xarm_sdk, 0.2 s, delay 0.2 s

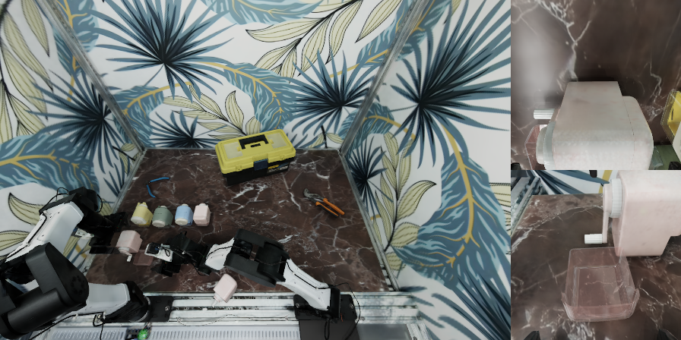R 155 289 26, 4 92 -39, 100 -4 0, 76. L 205 411 92, 2 -8 -100, 100 1 1, 92. Camera -42 -63 801, 62 -2 -78, -1 -100 1
right.set_servo_cartesian([154.7, 289.2, 25.5, 179.6, -67.1, 88.0])
right.set_gripper_position(693)
left.set_servo_cartesian([205.3, 410.9, 92.2, 179.2, 4.5, 90.4])
left.set_gripper_position(842)

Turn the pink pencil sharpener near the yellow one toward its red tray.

right.set_gripper_position(700)
left.set_servo_cartesian([208.9, 407.2, 58.8, 179.2, 4.5, 90.1])
left.set_gripper_position(850)
